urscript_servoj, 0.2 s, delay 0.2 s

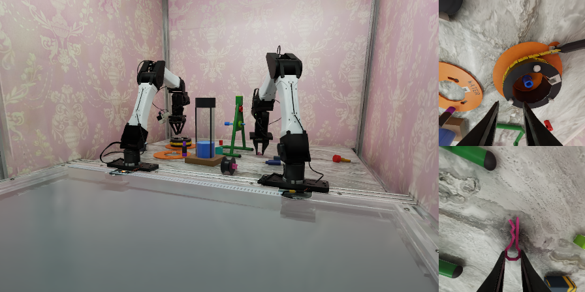R joints 27 111 73 -38 1 11, 361 -125 22, 21 7 -98, 28 -96 -1, 23. L joints 4 120 104 -73 0 -93, 406 327 90, 1 1 -100, 99 12 1, 37. Camera -796 -343 273, 92 33 -19, 34 -94 0
servoj([0.4705, 1.9454, 1.2755, -0.6546, 0.0240, 0.1966]) # right
rq_move(192) # right
servoj([0.0621, 2.1021, 1.8202, -1.2753, -0.0009, -1.6248]) # left
rq_move(153) # left

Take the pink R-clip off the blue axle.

servoj([0.4708, 1.9561, 1.2676, -0.6292, 0.0229, 0.1990]) # right
rq_move(255) # right
servoj([0.0621, 2.1021, 1.8202, -1.2771, 0.0032, -1.6224]) # left
rq_move(152) # left
